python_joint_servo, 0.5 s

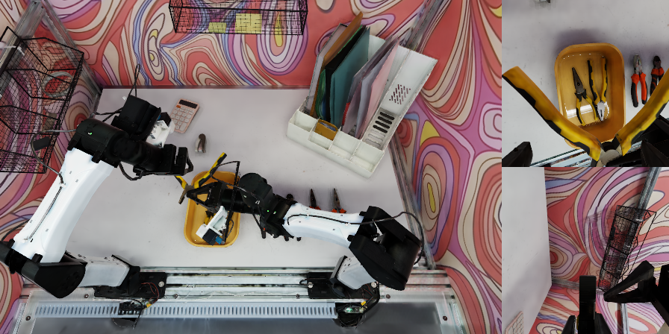R joints 57 86 43 35 -22 -99, 191 108 217, 19 97 -13, -9 15 98, 14. L joints -26 80 94 -83 11 -21, 247 150 264, 24 -33 -91, -15 -94 30, 81. Camera -110 -45 933, 47 0 -88, 0 -100 0
right.servo_j([1.003, 1.506, 0.752, 0.603, -0.377, -1.734])
right.gripper.move(0.014)
left.servo_j([-0.451, 1.404, 1.646, -1.442, 0.185, -0.367])
left.gripper.move(0.081)

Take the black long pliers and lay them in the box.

right.gripper.move(0.000)
left.servo_j([-0.374, 1.321, 1.433, -1.290, 0.291, -0.481])
left.gripper.move(0.082)
